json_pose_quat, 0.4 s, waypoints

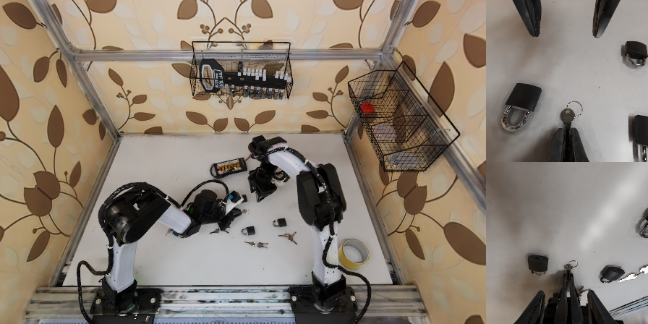R 340 -110 80, -12 23 -96, -91 -42 2, 40. L 302 -39 14, 36 -76 -54, -90 -44 2, 3. Camera -156 -61 892, 63 0 -78, -1 -100 -1
{"right": {"position": [0.340, -0.110, 0.080], "rotation": [0.065, -0.835, 0.534, 0.116], "gripper": 0.040}, "left": {"position": [0.302, -0.039, 0.014], "rotation": [0.262, 0.748, -0.459, 0.401], "gripper": 0.003}}

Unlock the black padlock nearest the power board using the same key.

{"right": {"position": [0.329, -0.084, 0.070], "rotation": [0.066, -0.834, 0.536, 0.115], "gripper": 0.041}, "left": {"position": [0.300, -0.032, 0.056], "rotation": [0.264, 0.745, -0.463, 0.401], "gripper": 0.000}}
